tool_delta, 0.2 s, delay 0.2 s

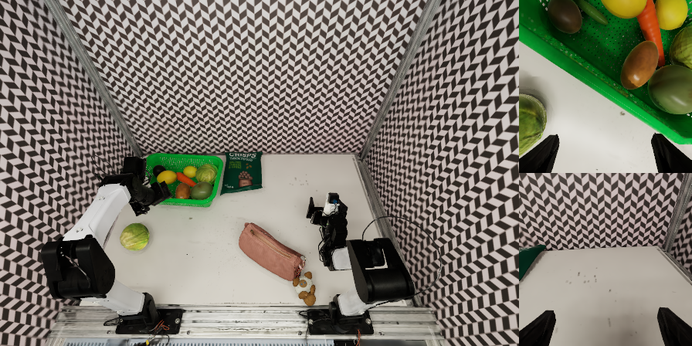R 238 765 488, 5 16 99, 100 2 -5, 93. L -389 738 474, 1 93 36, 85 -20 49, 89. Camera 890, -1 77 64, 100 1 0

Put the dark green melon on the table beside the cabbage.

R500500500 L507557514503495493499
